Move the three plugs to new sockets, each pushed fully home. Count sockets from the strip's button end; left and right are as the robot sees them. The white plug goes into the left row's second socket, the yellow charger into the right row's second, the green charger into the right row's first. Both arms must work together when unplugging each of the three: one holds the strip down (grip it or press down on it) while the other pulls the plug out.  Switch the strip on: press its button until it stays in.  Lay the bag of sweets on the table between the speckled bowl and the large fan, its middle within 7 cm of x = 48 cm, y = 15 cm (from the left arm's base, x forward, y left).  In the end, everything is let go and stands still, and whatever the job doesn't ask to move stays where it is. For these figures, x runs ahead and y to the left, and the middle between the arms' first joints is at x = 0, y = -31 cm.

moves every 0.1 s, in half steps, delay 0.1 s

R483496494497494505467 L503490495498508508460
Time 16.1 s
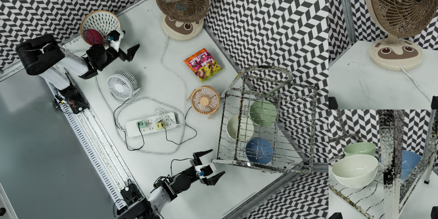C579 R555738241589510544544501410093 L465742379570514570571497429093

R464490486493486510467 L505482491497514514460
R427482476483472520482 L510460480495528527478
R401484469474462529500 L517448475494540538500
R380516488457452536500 L521458464493550553500
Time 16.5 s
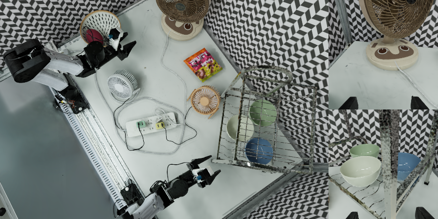C579 R549731238586511549549500413060 L466735377574517565566500425053

R370562508441448544500 L520486447489558566500
R373588529428448544500 L521522428489562573500
R372588535424450539500 L519534415491564574500
R374572534425452529500 L517536401499566567500
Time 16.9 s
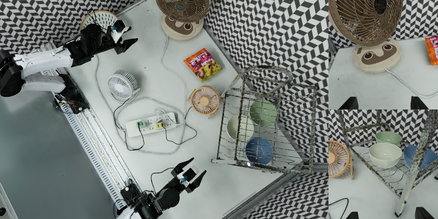C579 R531729240571530564569489428060 L471725373581535546544514411053

R384556524426458516500 L522528392506568559500
R396544514428462504500 L528530384511570553500
R404536511430466496500 L528528384516570548500
R414532510431468489500 L528522388520568544500
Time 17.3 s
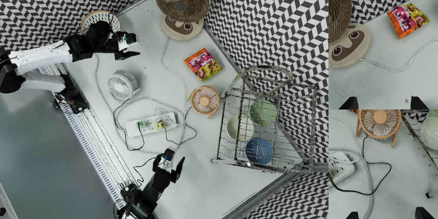C579 R510736249547557567588476459060 L475727358579557521509524403053

R422524512435468482500 L528514393522566540500
R433518513440468476500 L530510394523566539500
R437514517445468472500 L526510397521564538500
R440510521448466469500 L524514396520564540500
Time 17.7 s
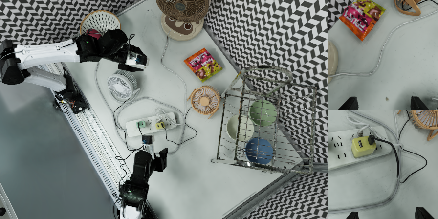C579 R494742255535575556593463492060 L482730341570571501469531410053

R440508525449464467500 L521518394522562540500
R443502527455462466500 L519522388519562541500
R444502530455460466500 L516526382518562543500
R443504532455460466500 L512530376516562544500
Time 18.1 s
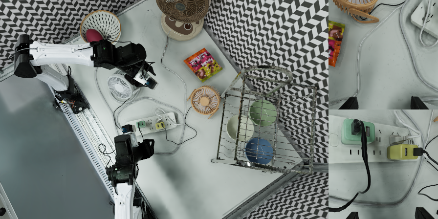C579 R480746261534584542585453525060 L489732322554583487436530429053

R442504531453458465500 L509536368515562546500
R442504531455456466500 L503542362512558547500
R446504526454456467500 L499546362509554548500
R456504520457462469500 L491542381507546544500
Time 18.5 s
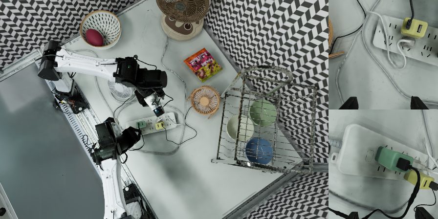C579 R468749269537587532568451555060 L495737299531593479412519456053

R463504515461464471500 L487536399506540541500
R475502505468472475500 L479526426502530535500
R485498499471476478500 L476520442501524530500
R498494495480484483500 L469512468500516522500
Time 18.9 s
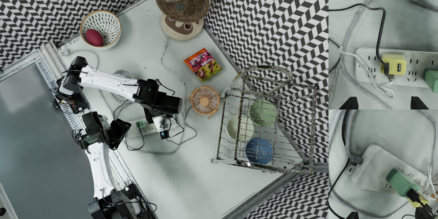C579 R459751274540588525553455572060 L498742283513597478403507475053

R507492490485490486500 L471506483500510518500
R511492488490494488500 L475504492498506513500
R510492489492496489500 L481502493497504510500
R509492491491498491500 L484504492497504510500
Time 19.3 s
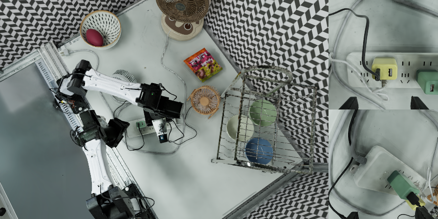C579 R458751274541588523548457576060 L496743281507597479402503479053

R509494491493498492500 L484504492497502510500
R508494493495498493500 L488504492498502508500
R508498493496498494500 L492504494497502505500
R505498496 L496502495
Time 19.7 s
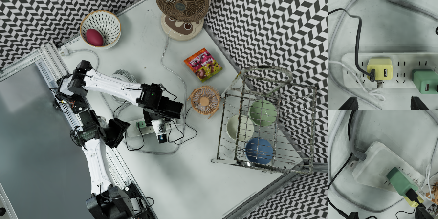C579 R459750274544587522546457578060 L495743281504597478402500480053

hold
hold
hold
hold
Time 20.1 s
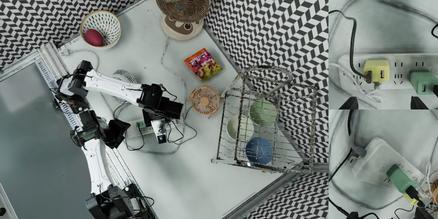C579 R460750273545587521545458578060 L494743280503597477402498480053

R503518511499500502460 L508520497
R511536519499500502460 L514538494501498498500
R518556527501500503460 L518560491
R522568532501500503479 L519578489
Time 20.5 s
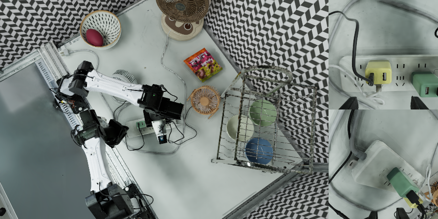C579 R460752275545587521544458579014 L495745280503597477402499480053

R520570522501498503493 L514580489
R511564517 L515572488
R503552511 L513556493
R501542507 L512544495500494496500
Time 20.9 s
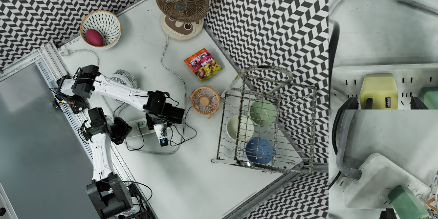C579 R463761278545587521543458580000 L496756278501597478402497481053

R500536500 L509530500500494496500
R500532491497502505500 L506520501
R500530487495502506500 L504514502
R499530484492502507500 L501510503
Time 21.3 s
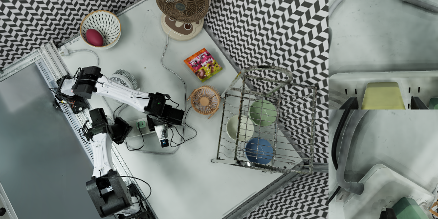C579 R462765278545587522543458580000 L497760277503597477402499481053

R499526484492502507500 L498512504
R501522485493502505500 L498512504
R502520487495502504500 L498508504
R502518487495502504500
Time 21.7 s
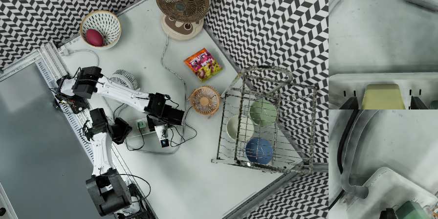C579 R462766278544587521543459580000 L497761277503597477402498480053

R502518487495502504500
R502518487495502504500
R503514490
R502512492
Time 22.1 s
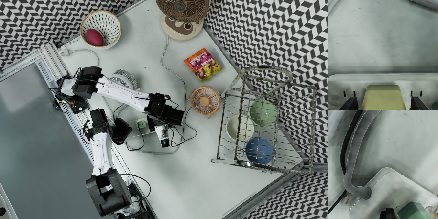C579 R462767277544588520543460581000 L497761278504597477402499479053

R502512492
R502510492
R502510492
R503510490
R502510492
R502510492
R504510493
R502510492
R502510492
R499520484491500504500 L500498500500500500491
R494528477486500506500 L500498500500500500491
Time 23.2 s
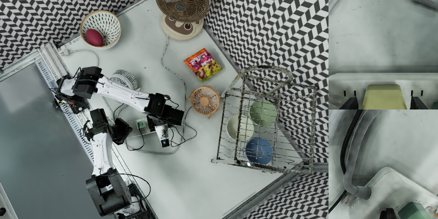C579 R462767277544588520543460581000 L497761278504597478402499479051

R494528477486500506500 L500498500500500500482
R494528477487500507500 L500498500500500500482
R494528477487500507500 L502498501500500500482
R494528477487500507500 L502498501500500500491
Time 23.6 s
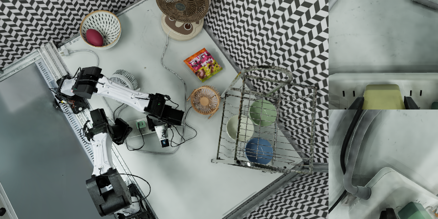C579 R462767277544588520543460581000 L497761278503597478402499479039

R494528477487500507500 L502498501500500500491
R494528477487500507500 L502498501500500500491
R494528477487500507500
R494528477487500507500
R494528477487500507500
R493528478487500507500
R494528477487500507500
R494528477487500507500
R494528477487500507500
R493528478487500507500 L498498499502500487490
R494528477487500507500 L494496499505500473490
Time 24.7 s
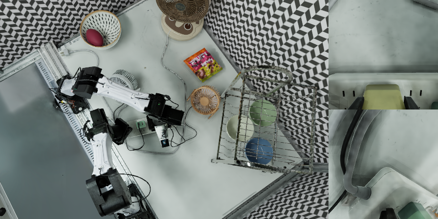C579 R462767277544588520543460581000 L497761278503597478402499479039

R494528477487500507500 L492496498508500463490
R493528478487500507500 L492496498509500460490
R494528477487500507500 L499496497507500472490
R494528477487500507500 L501496498505500482490
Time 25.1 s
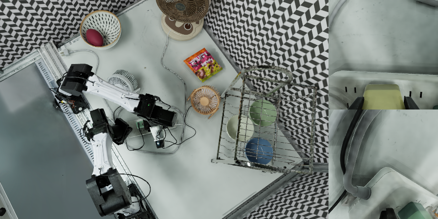C579 R462767277544588520543460581000 L496760277518596480403514479039

R494528477487500507500 L502496501502500496490
R494528477487500507500 L504488502499498502490
R494528477487500507500 L506478501496498512490
R494528477487500507500 L508474502494498521490
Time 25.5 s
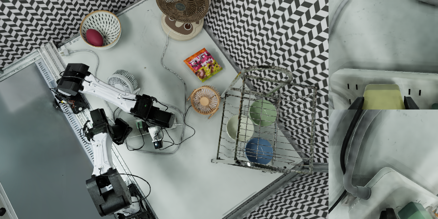C579 R462767277544588520543460581000 L495759277520596482403516480039

R494528477487500507500 L496480495493500526490
R494528477487500507500 L476492499494500529490
R494528477487500507500 L445508497495500527490
R494528477487500507500 L435514491495500522490
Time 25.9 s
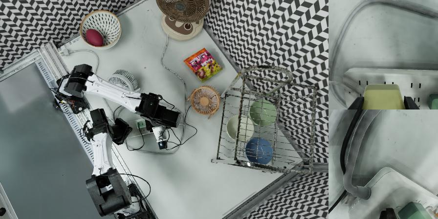C579 R462767277544588520543460581000 L497753276513597480403509480039

R494528477487500507500 L437516488495500518490
R494528477487500507500 L439508487494498512490
R494528477487500507500 L461494484491500504490
R494528477487500507500 L478488486492500498490
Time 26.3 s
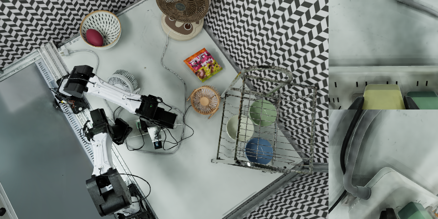C579 R462767277544588520543460581000 L489758277502598482402498479039

R494528477487500507500 L493490487491500495490
R494528477487500507500 L496500491493498496490
R494528477487500507500 L496498491493498496490
R494528477487500507500 L497494489493500496490
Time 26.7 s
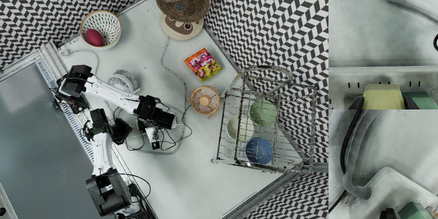C579 R462767277544588520543460581000 L487758277501598481402497479039

R494528477487500507500 L497492489493500496490
R494528477487500507500 L497490489493500496490
R494528477487500507500 L497490489493500496490
R494528477487500507500 L496490491493500496490
R494528477487500507500 L497490492493500496490
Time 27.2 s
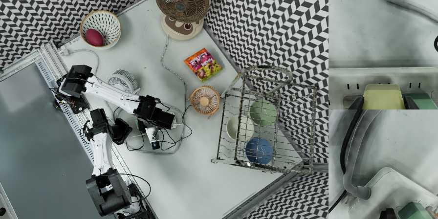C579 R462767277544588520543460581000 L487759276502598480402497479039

R494528477487500507500 L499490493496500495490
R494528477487500507500 L501492494
R494528477487500507500
R494528477487500507500
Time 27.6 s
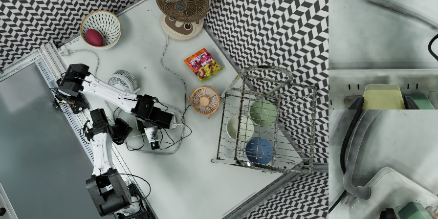C579 R462767277544588520543460581000 L487757275504597478402499479039

R494528477487500507500 L499504502
R494528477487500507500 L499504502
R494528477487500507500
R494528477487500507500
R494528477487500507500
R494528477487500507500
R494528477487500507500 L499506502
R494528477487500507500 L499510502501500503490
R494528477487500507500 L499514502503500504490
R494528477487500507500 L499514502
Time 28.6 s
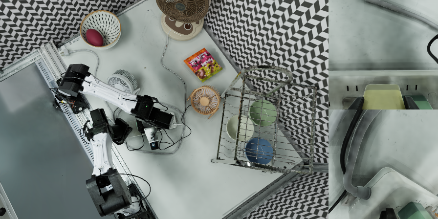C579 R462767277544588520543460581000 L487758275503597478402499479039

R494528477487500507500 L499520502502500505490
R494528477487500507500 L498524504504500506490
R494528477487500507500 L498524504504500506490
R494528477487500507500 L498524504504500506490
R494528477487500507500 L499522502504500506490
R494528477487500507500 L498524504504500506490
R494528477487500507500 L499520502504500506490
R494528477487500507500 L499512502
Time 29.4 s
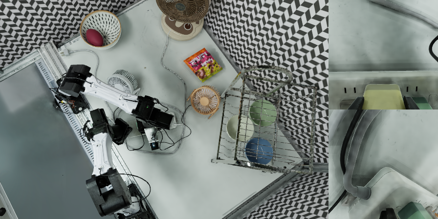C579 R462767277544588520543460581000 L487759275502598478402498479039

R494528477487500507500 L497506501
R494528477487500507500 L497504501
R494528477487500507500 L497504501
R494528477487500507500 L497504501
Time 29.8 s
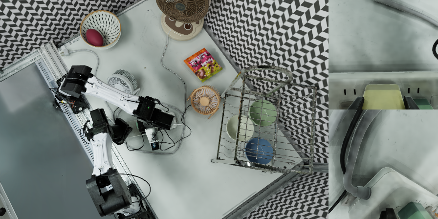C579 R462767277544588520543460581000 L487760275502598479402497479039

R494528477487500507500 L497504501
R494528477487500507500 L497504501
R494528477487500507500 L497504501
R494528477487500507500 L497504501
R494528477487500507500 L497504501
R494528477487500507500 L497504501
R494528477487500507500 L495512504500500500490
R494528477487500507500 L493518505499498497490
R494528477487500507500 L493522505
R494528477487500507500 L493522505
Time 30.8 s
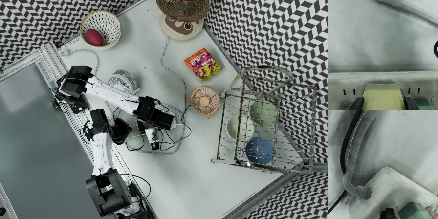C579 R462767277544588520543460581000 L487760275502598479402498479039

R494528477487500507500 L493524505501500503490
R494528477487500507500 L490526506
R494528477487500507500 L490520506
R494528477487500507500 L490522506
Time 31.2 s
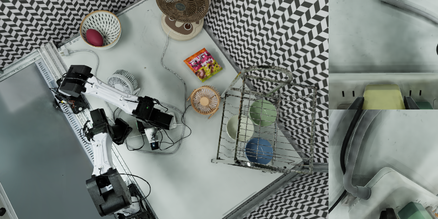C579 R462767277544588520543460581000 L487761275503598479402498479039

R494528477487500507500 L490522506
R494528477487500507500 L490522506
R494528477487500507500 L490522506
R494528477487500507500 L490522506
R494528477487500507500 L496508503499500502490
R494528477487500507500 L500494500498500499490
R494528477487500507500 L500494500
R494528477487500507500 L500494500
R494528477487500507500 L500494500
R494528477487500507500 L500494500
R494528477487500507500 L500494500
R494528477487500507500 L500494500
R494528477487500507500 L500494500
R493528478487500507500 L500494500
R494528477487500507500 L500496500
R494528477487500507500 L500496500
R494528477487500507500 L500494500
R494528477487500507500 L500496500
R494528477487500507500 L498496499
R494528477487500507500 L498496499498500499514
R494528477487500507500 L500494500498500499514
R494528477487500507500 L498472504500492500510
R494528477487500507500 L499448506502484501500
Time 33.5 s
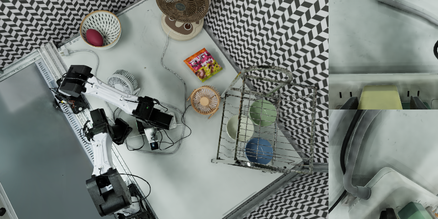C579 R462767277544588520543460581000 L486762275502598478402497479052

R494528477487500507500 L499416511505466503500
R494528477487500507500 L502386514507452504500
R494528477487500507500 L494400520512424508500
R494528477487500507500 L485428526518400514500
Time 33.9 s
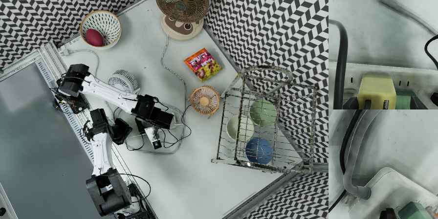C579 R462767277544588520543460581000 L486753276500598479407493464052

R494528477487500507500 L477464531523382521500
R494528477487500507500 L479482528526374524500
R494528477487500507500 L485484526527370523500
R494528477487500507500 L489490526527368523500
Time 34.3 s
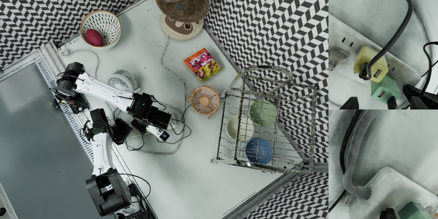C579 R462767277544588520543460581000 L481747279497599487440488421052

R494528477487500507500 L487512525528372524500
R494528477487500507500 L484530523527378525500
R494528477487500507500 L485550517524404519500
R494528477487500507500 L487562511520428513500
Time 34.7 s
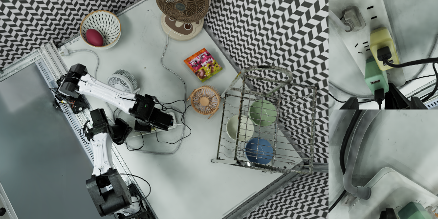C579 R462767277544588520543460581000 L479748281489599493496492400052

R494528477487500507500 L481562506515456506500
R494528477487500507500 L480556499512476499500
R494528477487500507500 L488544496509488496500
R494528477487500507500 L495532497508496493500
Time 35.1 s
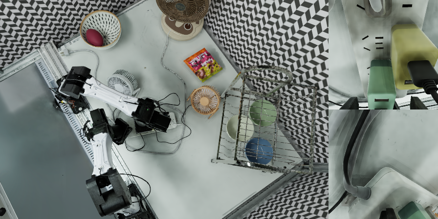C579 R462767277544588520543460581000 L475758282484599495520499402052

R494528477487500507500 L501512498506500492500
R494528477487500507500 L500502500505502494500
R494528477487500507500 L500494504507502495500
R494528477487500507500 L498492504506502496500
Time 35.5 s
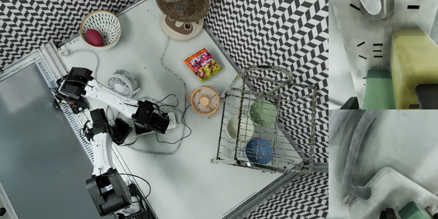C579 R462767277544588520543460581000 L475762281485599495522499402052

R494528477487500507500 L498492504506502496500
R494528477487500507500 L500492504506502496500
R494528477487500507500 L498492504506502496500
R494528477487500507500 L498492504
R494528477487500507500 L498494504
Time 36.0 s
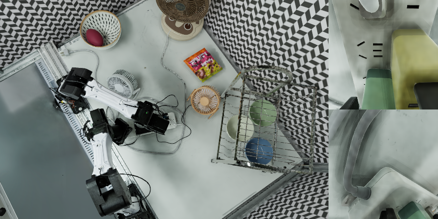C579 R462767277544588520543460581000 L475762281486599497522500402052

R494528477487500507500 L498496504
R494528477487500507500 L498498504
R494528477487500507500 L498500504
R494528477487500507500 L498500504
R494528477487500507500 L498500504
R494528477487500507500 L498500504
R494528477487500507500 L498500504
R494528477487500507500 L498500504
R494528477487500507500 L498500504
R494528477487500507500 L498500504
R494528477487500507500
R494528477487500507500 L494500508500500500491
R494528477487500507500 L489500512500500500491
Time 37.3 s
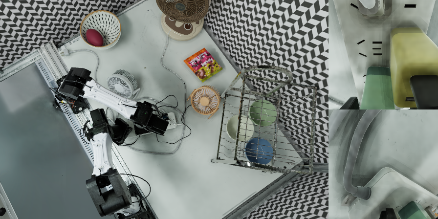C579 R462767277544588520543460581000 L474761281487599497521500402050

R494528477487500507500 L490500511500500500482
R494528477487500507500 L494500508502500501482
R494528477487500507500 L494502508503500504482
R494528477487500507500 L494502504500500504482
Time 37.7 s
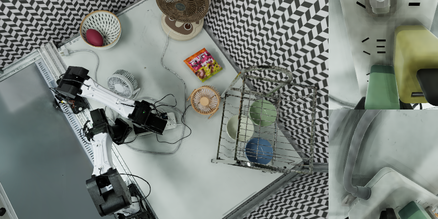C579 R462767277544588520543460581000 L474761282489599498521501402029

R494528477487500507500 L495502502498500504483
R494528477487500507500 L494502499497500505484
R494528477487500507500 L494502499498500504491
R494528477487500507500 L494502499498500504491
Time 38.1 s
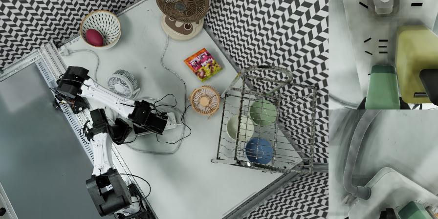C579 R462767277544588520543460581000 L474761282489599499521501402026

R494528477487500507500 L496502500500500504491
R494528477487500507500 L496502500
R494528477487500507500 L496502500
R494528477487500507500 L496502500
R494528477487500507500 L496502500
R494528477487500507500 L496502500
R494528477487500507500 L496502500
R494528477487500507500 L496500503488500501490
R494528477487500507500 L499498506477500497490
R494528477487500507500 L496498507467500494490
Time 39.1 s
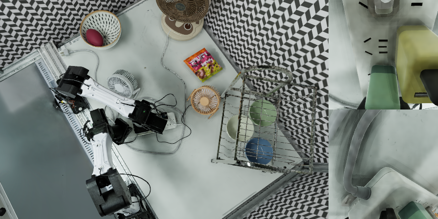C579 R462767277544588520543460581000 L474761282488599496521499402026

R494528477487500507500 L495496509462500492490
R494528477487500507500 L496496507466502492490
R494530477486500506500 L497496505469506491490
R493532474484500505500 L497496501480506492490
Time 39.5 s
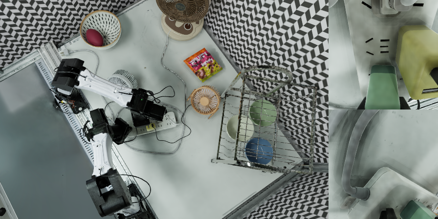C579 R462766278544587522544459580000 L474760284490597479524482405026

R494532472484500505500 L499496497486506493490
R495534470483500507500 L500490491498506495490
R495534470481500506500 L501482489506506496490
R495534470481500506500 L501472489516506499490
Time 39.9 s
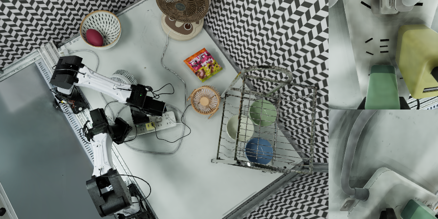C579 R462766278544587522544458580000 L473760285491596474523477406026

R495534470481500506500 L504462488524504501490
R497532467480500503500 L507458474529502501490
R499532466481500502500 L508456463531500500490
R500528469483500502500 L519478458530500495490
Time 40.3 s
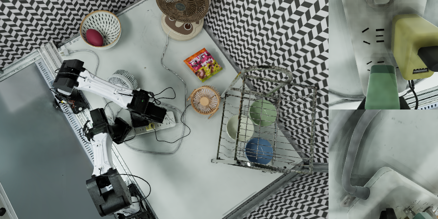C579 R461767278542588522544459580000 L471755282485598485521488403026

R500528469483500502500 L529508461528496494490
R500528469483500502500 L535524480520494492490
R500528469483500502500 L542522492511494488490
R500528469483500502500 L542520497505496482490
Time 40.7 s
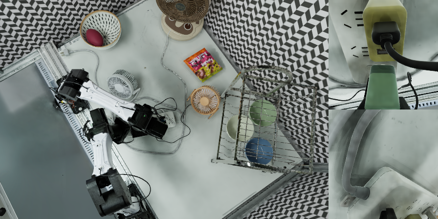C579 R461767278542588522544459580000 L470754277478598496520501402026

R500528469483500502500 L544518493502496479490
R500528469483500502500 L545516492502498479490
R500528469483500502500 L545516492500498478490
R500528469483500502500 L545516492499498479490
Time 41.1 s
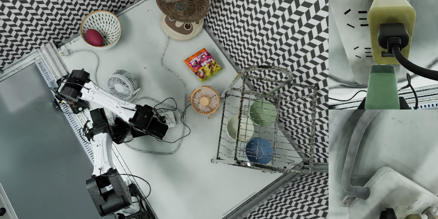C579 R461767278542588522544459580000 L470755277478597498520503402026

R500528469483500502500 L545516492499498479490
R500528469483500502500 L543516491499498479490
R500528469483500502500 L543516491499498479490
R500528469483500502500 L541516490498498481490
R500528469483500502500 L536512491499498484490
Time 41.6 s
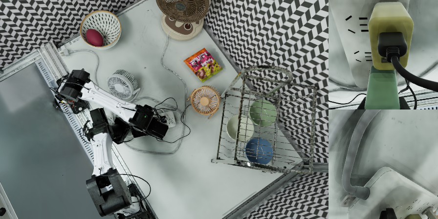C579 R461767278542588522544459580000 L471755278480598499520503402026

R500528469483500502500 L530510490497498487490
R500528469483500502500 L520506492497498492490
R500528469483500502500 L513504493
R500528469483500502500 L506500496
